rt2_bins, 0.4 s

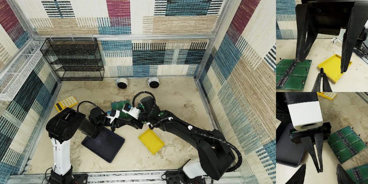R 277 -20 155, 29 73 -62, 94 -34 4, 53. L 277 -6 114, -9 -100 0, -100 9 1, 3. Camera -127 -61 884, 63 -1 -77, -3 -100 -1

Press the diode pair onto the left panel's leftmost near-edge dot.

0 130 127 120 125 132 127 146 128 128 128 128 128 128 255
